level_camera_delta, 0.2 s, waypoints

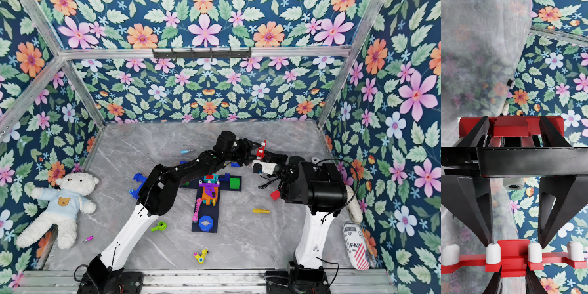R 184 803 592, -46 21 87, 21 -92 33, 23. L 146 797 610, 88 32 36, 21 -92 32, 56. Camera 883, -1 78 62, 100 1 0

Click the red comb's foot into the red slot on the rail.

R500498500500500500489 L500504501500499501501
